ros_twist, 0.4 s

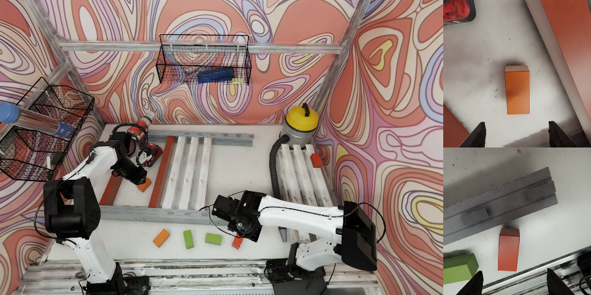R 127 -137 99, 13 -8 -99, -51 -86 0, 58. L 392 268 82, 13 -10 -99, -58 -81 0, 57. Camera -118 -16 872, 63 -8 -77, -12 -99 1

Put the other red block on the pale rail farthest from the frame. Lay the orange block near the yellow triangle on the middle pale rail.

right_twist: {linear: {x: -0.026, y: 0.030, z: -0.020}, angular: {x: -0.03, y: 0.01, z: 0.08}}
right_gripper: {position: 0.058}
left_twist: {linear: {x: -0.001, y: 0.002, z: 0.001}, angular: {x: 0.00, y: 0.00, z: 0.00}}
left_gripper: {position: 0.058}
